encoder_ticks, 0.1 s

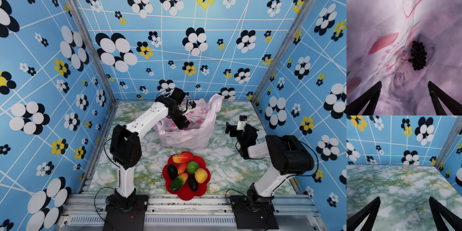R joints -1 98 25 59 0 -1, 423 -312 115, 97 -2 -24, -2 -100 2, 92. L joints -33 110 104 -56 7 26, 385 31 195, 31 -35 -89, -86 -51 -10, 90. Camera -136 78 842, 65 0 -76, 0 -100 0
2042,3165,2336,2720,2053,2038,92,1672,3300,3231,1408,2129,2341,90

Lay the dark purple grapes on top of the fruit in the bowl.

2042,3165,2336,2720,2053,2038,92,1669,3334,3220,1447,2125,2452,91
